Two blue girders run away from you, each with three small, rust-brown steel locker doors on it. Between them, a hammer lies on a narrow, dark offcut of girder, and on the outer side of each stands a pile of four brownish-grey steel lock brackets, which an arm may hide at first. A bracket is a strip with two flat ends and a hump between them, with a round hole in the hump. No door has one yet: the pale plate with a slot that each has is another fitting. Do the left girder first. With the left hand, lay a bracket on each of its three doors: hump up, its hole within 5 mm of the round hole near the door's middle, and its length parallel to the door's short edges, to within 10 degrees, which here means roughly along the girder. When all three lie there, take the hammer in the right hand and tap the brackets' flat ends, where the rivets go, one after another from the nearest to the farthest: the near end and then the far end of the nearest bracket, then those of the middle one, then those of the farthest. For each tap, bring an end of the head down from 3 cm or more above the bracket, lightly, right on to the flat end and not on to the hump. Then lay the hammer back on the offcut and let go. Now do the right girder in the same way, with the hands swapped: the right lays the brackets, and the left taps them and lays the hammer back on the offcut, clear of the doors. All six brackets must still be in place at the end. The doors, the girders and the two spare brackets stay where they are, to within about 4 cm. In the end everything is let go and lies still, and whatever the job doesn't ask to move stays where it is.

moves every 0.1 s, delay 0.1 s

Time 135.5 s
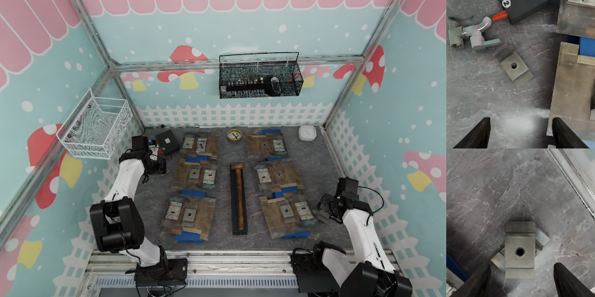C553 R609708323525591533581499442066 L418693366498591541600500504067

R500501501
hold
hold
hold
hold
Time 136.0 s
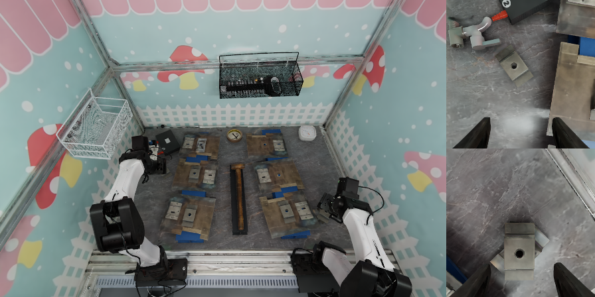C553 R610708323525591533581499441066 L418693366498591541600500504067

hold
hold
hold
R500508500498500502500
R500516501496501503500
R500515501496501503500
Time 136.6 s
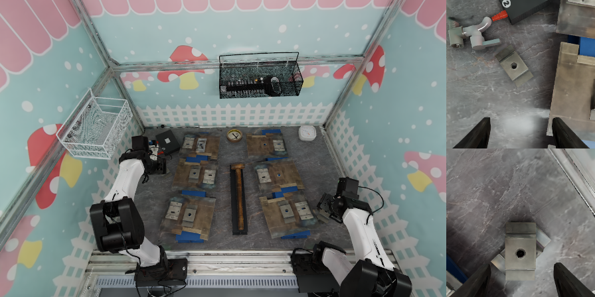C553 R609709323523592532581500441066 L418693366498591541600500504067

R500515502497501503500
R501511503499501502500
R501512503498501502500
R500510502
R500508502
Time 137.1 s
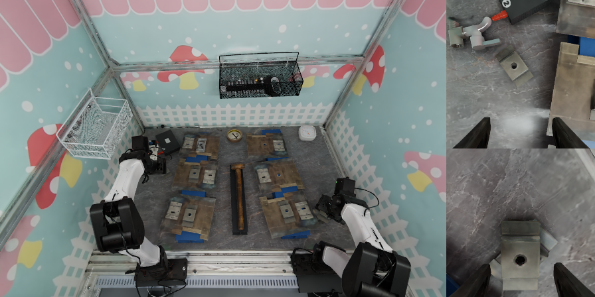C553 R609715323520594526580499441066 L418693366498591541600500504067

R500507502
R500508501
R500509502
R500508501
R501504502
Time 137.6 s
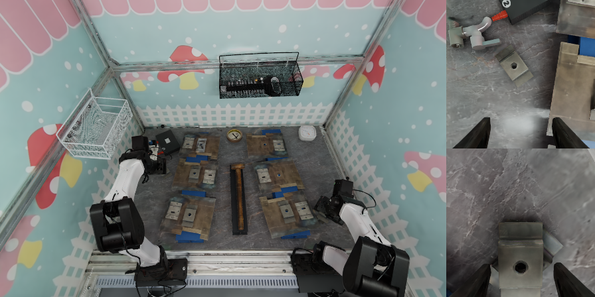C553 R609719323520595526580499440066 L418693366498591541600500504067

R501501502
R501500502
hold
hold
hold
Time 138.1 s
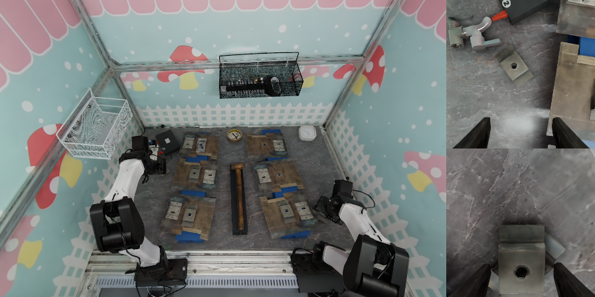C553 R609720324520594527580500440066 L418693366498591541600500504067

hold
R500500500500500500476
R500500500500500500476
R500500500500500500487
hold
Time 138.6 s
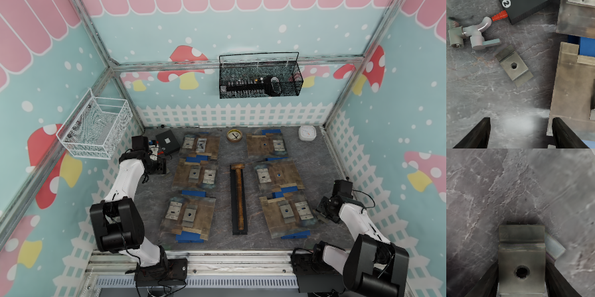C553 R609720324520594526580500440047 L418693366498591541600500504067

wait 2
R501489500500500500506
R502478500
R501455501
R500435504
R490441512500493500500
R478460514497486501500
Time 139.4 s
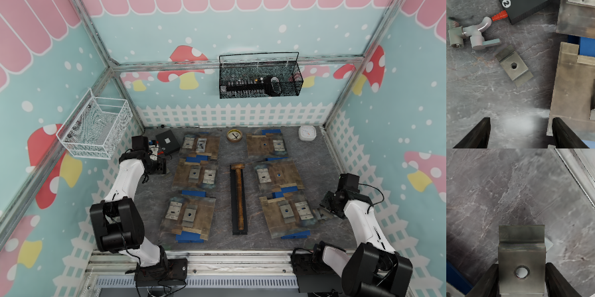C553 R611706327521593529580501440047 L418693366498591541600500504067

R467486516494481501500
R464499519494479501500
R472500519497483500500
R475497526500483500500
R474494532502481499500
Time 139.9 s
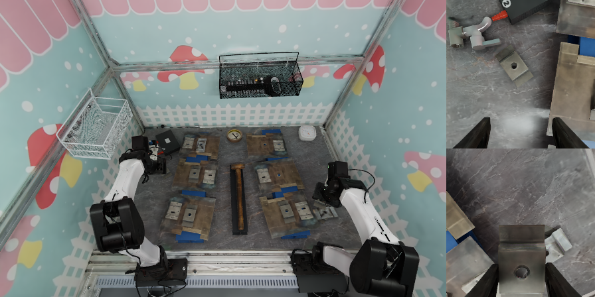C553 R600703333513595527591500458047 L418693366498591541600500504067

R476492533504482499500
R473493536504481499500
R472493537504480500500
R474493535504481500500
R473494535505481500500
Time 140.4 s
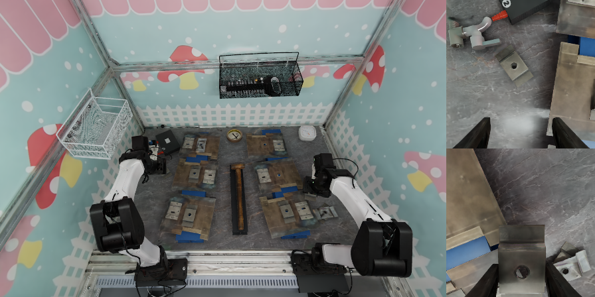C553 R590704344507596528598500479047 L418693366498591541600500504067

R473494533505481500500
R473494533504481500500
R480493526504486500500
R483492522504488500500
R484492519504489500500
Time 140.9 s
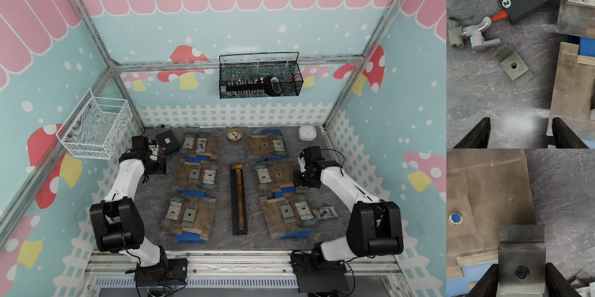C553 R582705353501596529600500497047 L418693366498591541600500504067

R484493520503489500500
R484493519503489500500
R487493517503491500500
R487493515503491500500
R488493514503492500500
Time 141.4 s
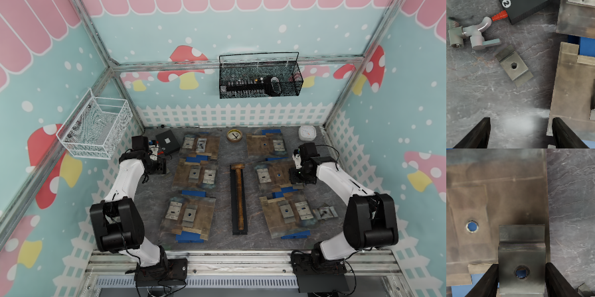C553 R579705358498595530600500507047 L418693366498591541600500504067

R488494514503492500500
R488494514503492501500
R490493512503494501500
R491493510503495501500
R493492508503496500500
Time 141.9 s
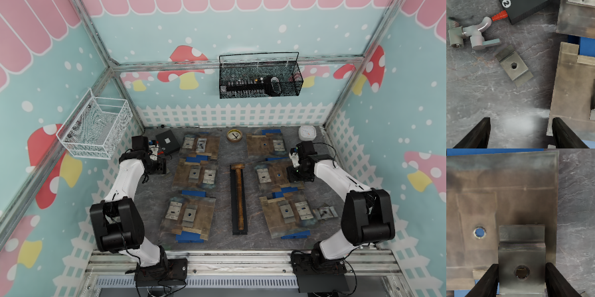C553 R577706360496595530599500512047 L418693366498591541600500504067

R493493507503496500500
R494493507503497500500
R494493507503497500500
R495493507502497500500
R497496505
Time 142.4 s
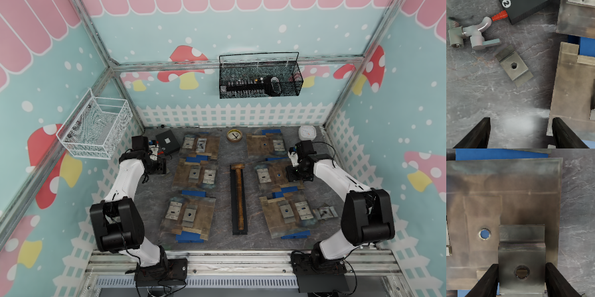C553 R575704361496595531599500514047 L418693366498591541600500504067

R499499502
R500502498
R500502498
R500502498
R500501498
R500501498
R500501498
R500501498
R500501498
R500501498
R500501498
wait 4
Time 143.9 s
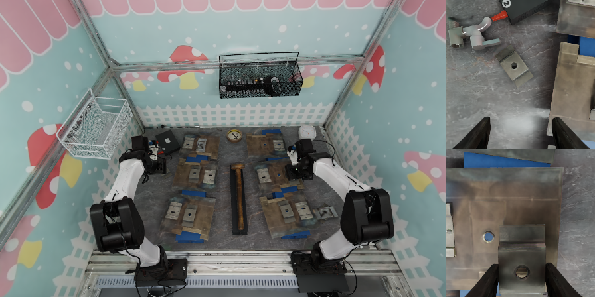C553 R575704362495595532599500516047 L418693366498591541600500504067

R488502504
R479504507
R473505510
R480501512502502500500
R487499514504504500500
R492499515504505499500
